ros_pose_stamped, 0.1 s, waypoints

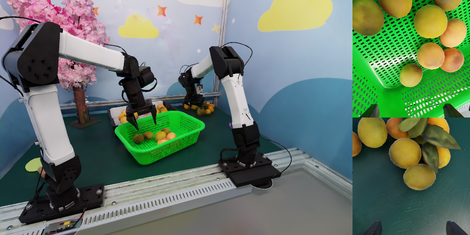R 479 -297 87, 39 -42 -82, -74 -67 -1, 67. L 195 44 141, 2 -24 -97, -7 -97 24, 71. Camera -402 90 432, 88 -26 -40, -28 -96 0
right_pose: {position: {x: 0.4786, y: -0.2971, z: 0.0874}, orientation: {x: 0.872, y: -0.386, z: 0.277, w: 0.118}}
right_gripper: {position: 0.0674}
left_pose: {position: {x: 0.1953, y: 0.0439, z: 0.1413}, orientation: {x: 0.992, y: -0.036, z: 0.014, w: 0.122}}
left_gripper: {position: 0.0706}

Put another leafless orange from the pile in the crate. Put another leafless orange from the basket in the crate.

right_pose: {position: {x: 0.4762, y: -0.3076, z: 0.0972}, orientation: {x: 0.861, y: -0.400, z: 0.292, w: 0.112}}
right_gripper: {position: 0.0682}
left_pose: {position: {x: 0.1725, y: 0.0442, z: 0.1317}, orientation: {x: 0.993, y: -0.026, z: 0.001, w: 0.115}}
left_gripper: {position: 0.0709}
